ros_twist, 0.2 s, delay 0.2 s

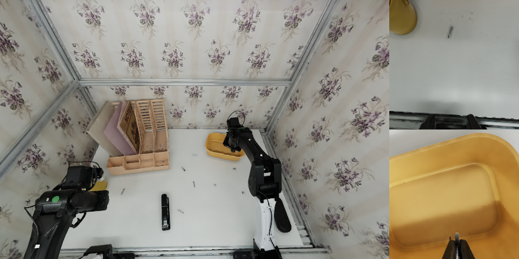R 529 -268 98, 39 -11 -91, -47 -88 -9, 3. L 181 314 211, 33 3 -94, 7 -100 -1, 28. Camera -63 -26 883, 68 -3 -73, -2 -100 2

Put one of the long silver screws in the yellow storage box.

right_twist: {linear: {x: 0.034, y: -0.007, z: -0.057}, angular: {x: -0.02, y: 0.05, z: 0.27}}
right_gripper: {position: 0.000}
left_twist: {linear: {x: 0.000, y: 0.000, z: 0.000}, angular: {x: 0.00, y: 0.00, z: 0.00}}
left_gripper: {position: 0.028}
